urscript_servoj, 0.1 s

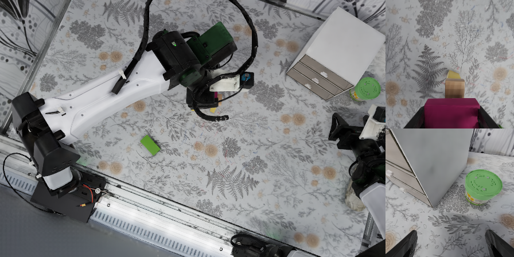R joints -23 106 47 21 -33 -21, 443 -395 61, 82 24 -51, 27 -96 -3, 86. L joints -36 118 108 -65 13 34, 352 2 143, 10 -32 -94, -95 -30 0, 60. Camera 159 -21 768, 14 6 -99, 35 -94 0
servoj([-0.3998, 1.8531, 0.8255, 0.3588, -0.5772, -0.3721]) # right
rq_move(19) # right
servoj([-0.6366, 2.0547, 1.8820, -1.1277, 0.2316, 0.5985]) # left
rq_move(92) # left

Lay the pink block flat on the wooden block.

servoj([-0.3674, 2.0438, 0.9005, 0.7105, -0.3916, -0.1717]) # right
rq_move(16) # right
servoj([-0.6418, 2.0631, 1.9184, -1.1605, 0.2372, 0.6217]) # left
rq_move(129) # left
